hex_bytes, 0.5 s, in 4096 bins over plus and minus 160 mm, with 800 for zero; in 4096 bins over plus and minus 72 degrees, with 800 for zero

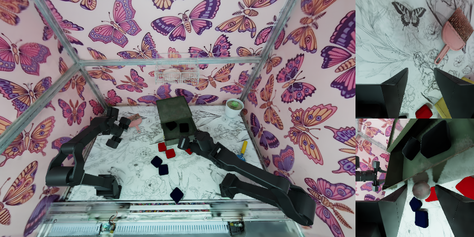R 24 621 343, -63 49 60, 69 71 15, 47. L -353 692 435, 1 95 32, 37 -30 88, 45. Camera 799, -1 77 63, 100 1 0

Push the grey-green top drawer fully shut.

B017F3B6D80C7F37F676180080080080080080079C
